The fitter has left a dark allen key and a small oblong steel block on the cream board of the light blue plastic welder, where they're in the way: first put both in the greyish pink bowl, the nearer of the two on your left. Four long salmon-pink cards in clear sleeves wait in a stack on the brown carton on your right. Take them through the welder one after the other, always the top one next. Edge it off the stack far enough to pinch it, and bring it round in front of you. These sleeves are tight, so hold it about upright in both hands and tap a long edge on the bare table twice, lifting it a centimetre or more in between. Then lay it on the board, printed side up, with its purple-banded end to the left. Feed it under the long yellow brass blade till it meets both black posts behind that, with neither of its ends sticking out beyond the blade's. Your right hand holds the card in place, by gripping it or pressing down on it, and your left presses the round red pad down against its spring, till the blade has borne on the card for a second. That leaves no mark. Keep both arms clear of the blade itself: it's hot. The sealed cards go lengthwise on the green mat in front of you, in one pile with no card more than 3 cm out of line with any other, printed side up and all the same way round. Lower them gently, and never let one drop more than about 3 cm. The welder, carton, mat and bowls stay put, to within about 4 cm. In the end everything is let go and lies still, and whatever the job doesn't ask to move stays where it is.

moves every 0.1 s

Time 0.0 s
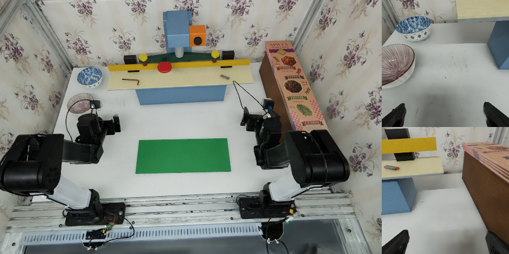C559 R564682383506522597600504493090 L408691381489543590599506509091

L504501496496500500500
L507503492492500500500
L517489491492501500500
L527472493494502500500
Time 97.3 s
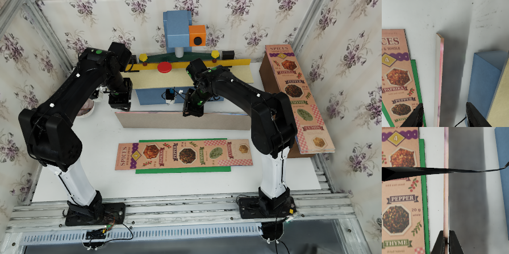C559 R493681373454589503506500600004 L441665376500599517497483599049

R490487510508491505497 L502501494497499500500
R490488510508492505497 L502501494497499500500
R491489509507493505497 L502501495
R493492507506494504497 L501501497
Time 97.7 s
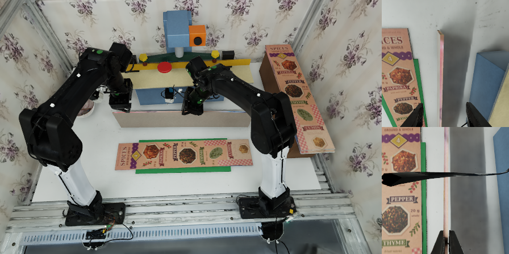C559 R492679373453588503503498600004 L441665375500599515496485599049

R495494506505496503497
R497497504503497502497
R499499502
hold
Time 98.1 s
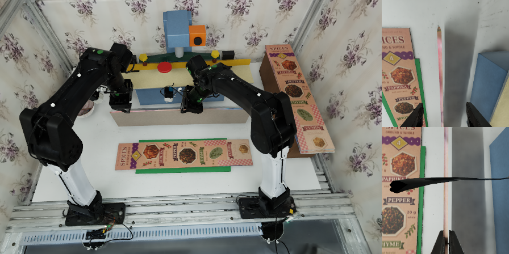C559 R491678375450586505498494600004 L441665374500599514496486599049

hold
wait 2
L501503503
L502507505501500499500
L502517506501500499492
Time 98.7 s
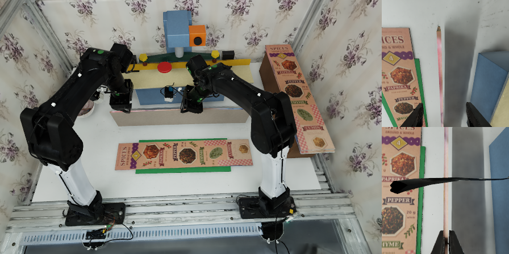C559 R491678375450586505498493600004 L442666375500599514496486599047

L502525506500500499492
L500533502498500500490
L500534502497500500495
L499528500497500500493
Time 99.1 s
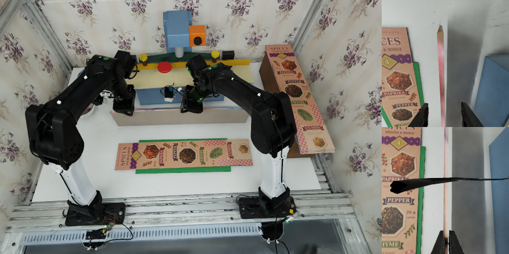C559 R491678375450586505498493600004 L442674375500599511496489599036

L498523499497500500495
L498514499498500500466
L498509499499500500468
L498507499500500500488
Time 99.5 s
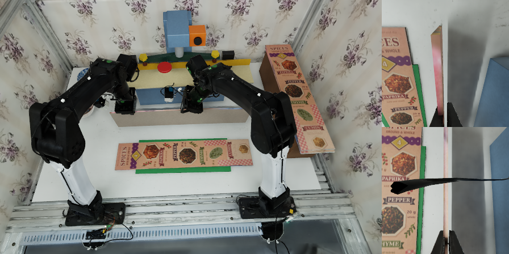C559 R491678375450586504498494600004 L442677375500600509496491599004

L498506498
L498506498
L497505498
R498506503501501501497 L498511501501500500497
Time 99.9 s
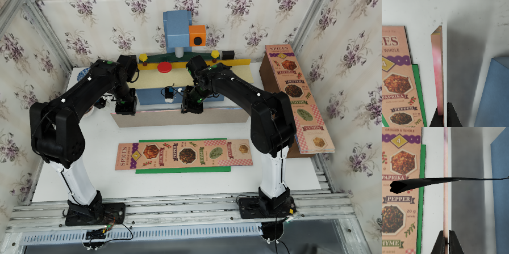C559 R492678375451587504498494600004 L443678375501600509496491599004

R496511505502501502497 L499517504502500501497
R495515505502501503497 L498519503
R495515505502501503497 L497518503
R495515504502501503497 L496517503
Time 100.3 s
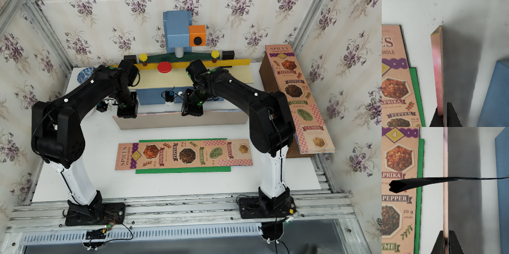C559 R492683375451587504498494600004 L443683374502600510496490599004

R496516503501501503497 L496518502501500502497
R499517499499501501497 L496520496497500502497
R501519495497501499497 L495522491494501503497
R503506492495501498497 L495508487492501503497
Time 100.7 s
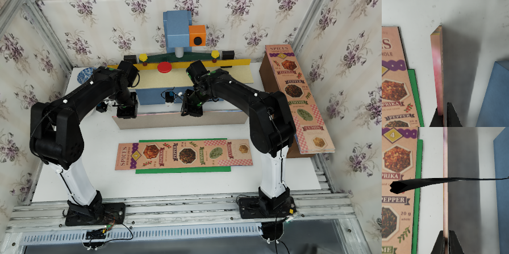C559 R491684375450586506497492600004 L442683375502599512495488599004

R506493489493501497497 L494494483491501504497
R504476491495501498497 L495478488493501503497
R502460495497502499497 L496463492495501503497
R499467502501502501497 L496470501500501503497
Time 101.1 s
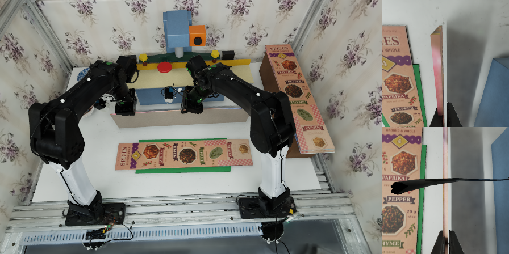C559 R491677375450587504497494600004 L442677374502600510495490599004

R498481504502502502497 L498485505502500502497
R499501502 L500507503
R498510502502502501497 L500516504501501500497
R499517502 L500523503
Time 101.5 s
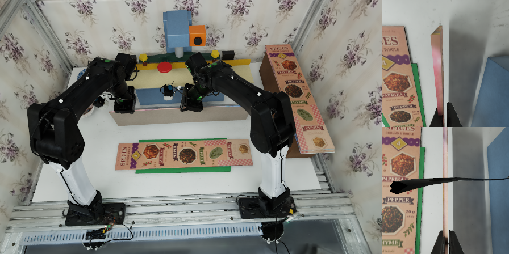C559 R491677376450587505498493600004 L442677375502599510495490599004

R498520502501501501497 L500525502
R498517502 L500522503501500501497
R498515503 L499519503
R497516503 L498518503
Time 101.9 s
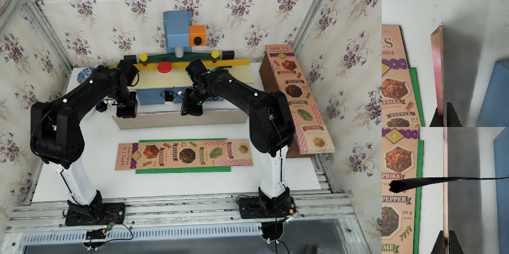C559 R491683375451587505497493600004 L442683375503599510495490599004

R498517502 L497519502500501503497
R500517498498501500497 L497520496497501503497
R503519494496502499497 L496522492495500503497
R504506492495502498497 L495509489493500503497
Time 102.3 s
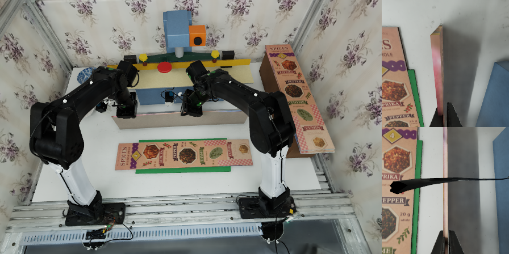C559 R491684376450586506497492600004 L442683375502599512495489599004

R506494490494502497497 L495496486492501504497
R505483492495502498497 L496485490493501503497
R504472494496502498497 L496474492495500503497
R501472499499501499497 L496474497498500503497
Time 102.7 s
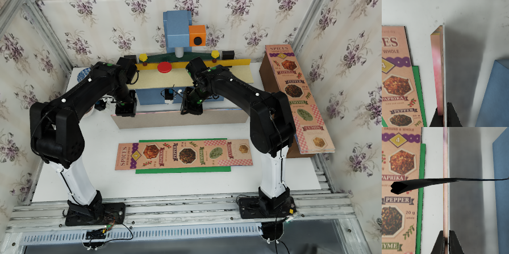C559 R491680375450587504498494600004 L442680374502600509495491600004

R500475501500501500497 L497479500500500502497
R501485500 L497488500500501502537
R501491499 L497494499500501503537
R501495498 L497496499500501503524
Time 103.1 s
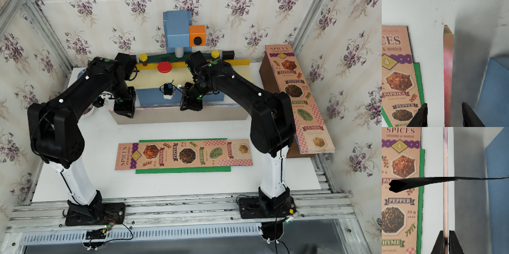C559 R491675376450586505499493600004 L442676374502600509495491600039

R502497497 L498496500
R502497497 L498496500
R501497497 L498496500
R501497498 L499496500
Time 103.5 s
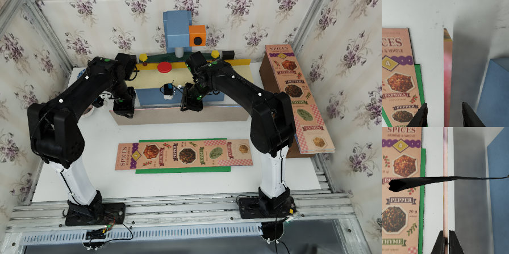C559 R491675375451587504499495600004 L441676374501600509495491600039

R500497499 L500497501
R500497500 L501498500
R500497500
R500497500
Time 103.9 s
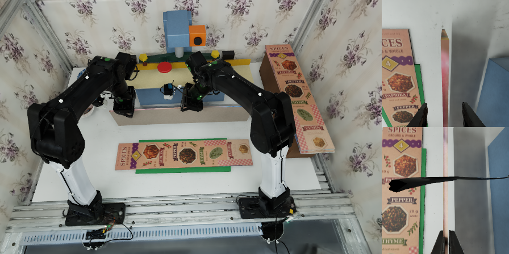C559 R491675375451587504499495600004 L441675374500600509496491600039

R500497500
R500497500
R500498500
R500498500
R500498500
R500498500
R500498500
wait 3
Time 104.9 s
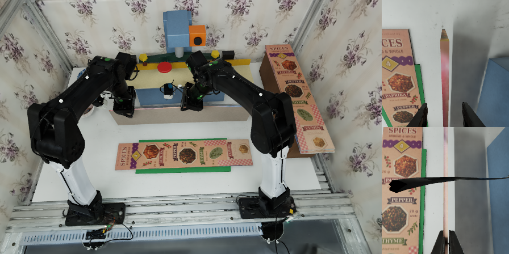C559 R491674375450587504499494600004 L441675374500600509496491600039

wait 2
L498483499504499501500
L496466498508499502500
R498493507509501501497 L500441504518500501500
R497486513517501502497 L504421508526501500500
R499472512528502502497 L515410519534503499500
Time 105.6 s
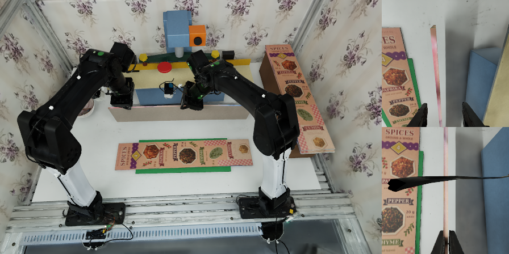C559 R492672376448585511500487599004 L443660377500597526499474597039

R501462511536503502497 L523409528538505498500
R500452505544503502497 L536431541535507497495
R499444502549503503497 L545450552532508496495
R500447501551505503497 L551477560525509497485
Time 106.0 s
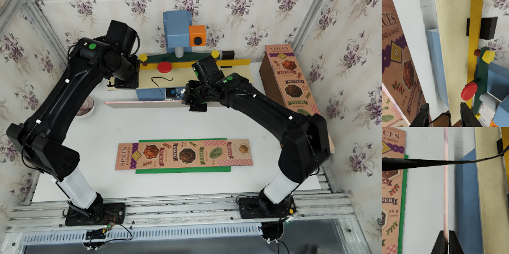C559 R493658373445572542500450587004 L455638386506583556506444583032

R502452502551507504497 L555500566518510498488
R503463502550508504497 L551515562512508499482
R503469501549509505497 L545518555510507499488
R503476501547509506497 L533509541509505498483
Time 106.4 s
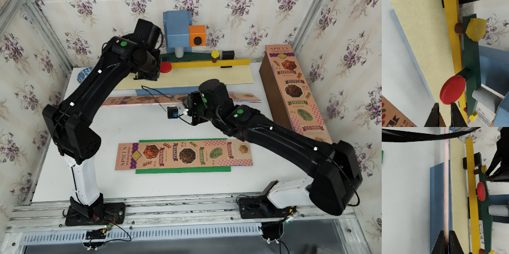C559 R494652367442547567501418558004 L470646403511579560514439578007

R503478500544509507497 L523500531508503498488
R503480502540508508497 L513493521507502497500
R504480502537507509497 L508491514506501498500
R504478503535506510497 L505495509505501498500
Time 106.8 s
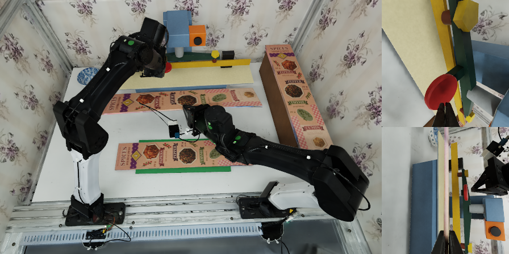C559 R494655365442525578502405532004 L473646407513577563515436575000

R503479504533506510497 L504496509504500498500
R501487509529505508497 L504496508504500498500
R501495513525504506497 L504497508504500499500
R501500524518503504497 L503498507503500499500
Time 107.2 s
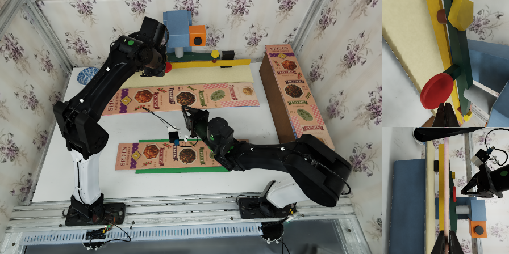C559 R493656367442504581504400508004 L474646408514576564514434574000

R502504532513502503497 L502499505
R502502539508502503497 L501501503
R498498541505502503497 L500502502
R496493539505501505497 L500502501
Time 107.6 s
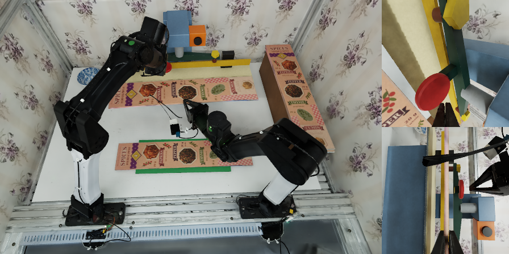C559 R494661380444501583502400502004 L474645409514574565514433573000

R497495537505501505497
R499507531505501504497
R500515526504502504497
R499524518502502502497
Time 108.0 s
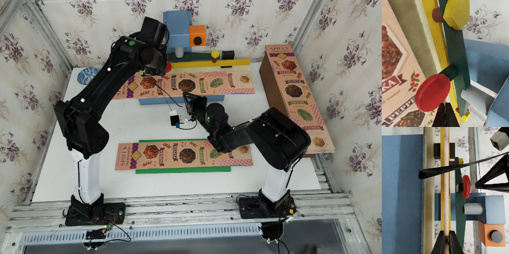C559 R494664389444499583503400501004 L474645409514574565514433573000

R499529514501502502497
R499528516500501501497
R500527522499501500497
R501517527499502500497
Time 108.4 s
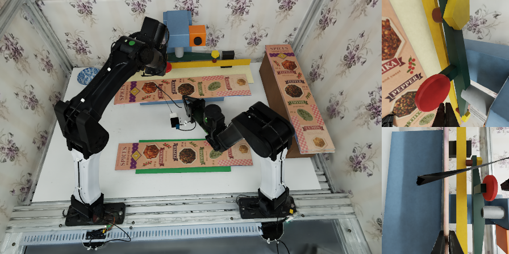C559 R493674395444503582500400504004 L474645409514574565514433573000

R501513528
R500512525
R500512524
R501512522498502500497
